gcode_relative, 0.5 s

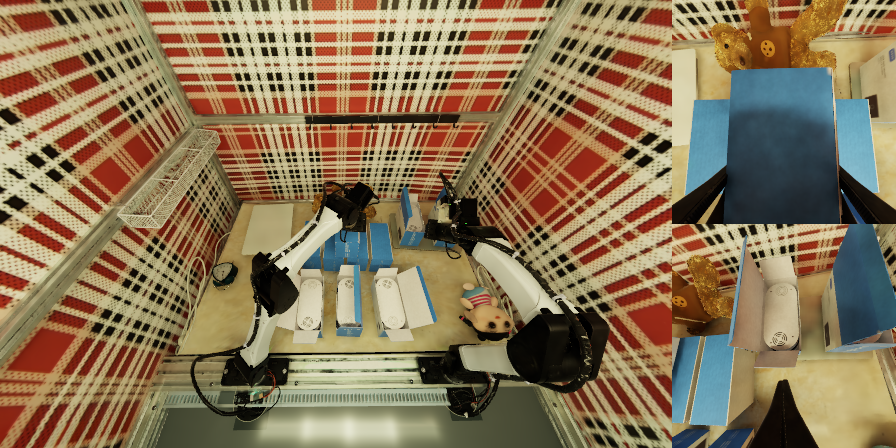R 407 -292 207, 68 4 -74, -10 -99 -14, 0. L 432 10 208, 53 -5 -85, -6 -100 2, 81. Camera -50 53 799, 63 0 -77, -1 -100 -1

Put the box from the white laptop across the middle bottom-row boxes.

T2 G91 G1 X4.2 Y-3.0 Z-27.2 A1.9 B2.4 C0.1 S76.8
